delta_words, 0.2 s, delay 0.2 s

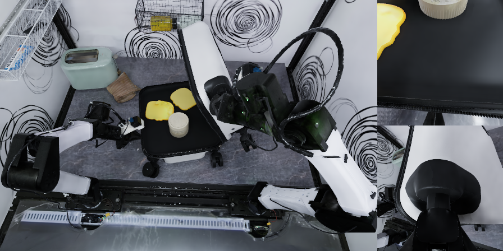R 100 492 356, -42 63 66, 88 45 13, 42. L -187 811 423, 76 63 16, 22 -1 -98, 0. Camera 894, 1 86 51, 100 -2 0

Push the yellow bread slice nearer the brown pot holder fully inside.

R right 6 down 9 away 12 tipaway 2 cw 5 tipright 7 close 6 L right 0 tipaway 0 open 1
